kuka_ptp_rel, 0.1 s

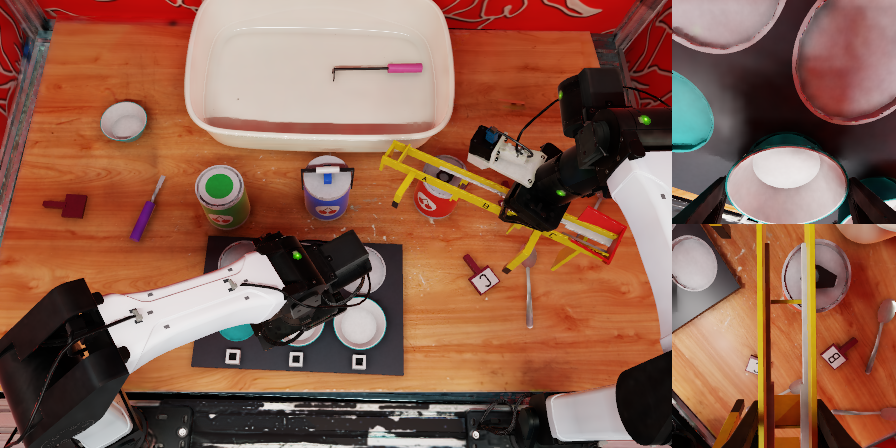R joints 4 90 84 -75 -12 -54, 303 -251 173, 13 22 -97, 85 -53 0, 36. L joints -57 100 65 -55 0 -85, 163 52 42, 1 0 -100, 47 -88 0, 81. Camera -12 18 860, 38 -3 -93, 1 -100 3

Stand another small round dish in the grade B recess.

R: GRIP(0.0)
L: PTP_REL {A1 -0.05, A2 0.01, A3 0.05, A4 -0.14, A5 -0.07, A6 -0.06}
L: GRIP(44.7)
